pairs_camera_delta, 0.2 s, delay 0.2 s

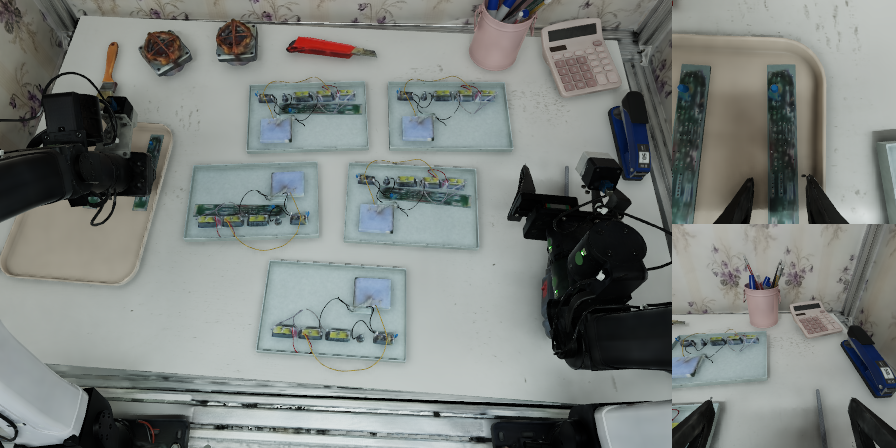R 317 -66 677, 13 -83 54, 99 10 -8, 95. L -329 -83 806, 4 -8 100, 100 4 -4, 35. Camera 718, -1 -42 -91

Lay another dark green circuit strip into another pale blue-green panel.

R: position x=+0 y=+0 z=+0 grip=+1 | L: position x=+1 y=+9 z=+10 rotation rx=-0.7 ry=+0.0 rz=+0.0 grip=+1
